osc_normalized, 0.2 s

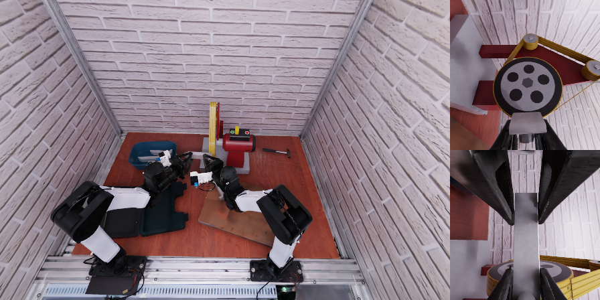R 391 -7 203, 81 58 -3, 5 -1 100, 27. L 398 64 204, 82 -57 -2, 2 -1 100, 27. Camera -132 -80 887, 65 -1 -76, 2 -100 3

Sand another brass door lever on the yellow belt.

[0.000, 0.000, 0.000, 0.000, 0.000, 0.000, 1.00, 0.000, 0.000, 0.000, 0.000, 0.000, 0.000, 0.44]
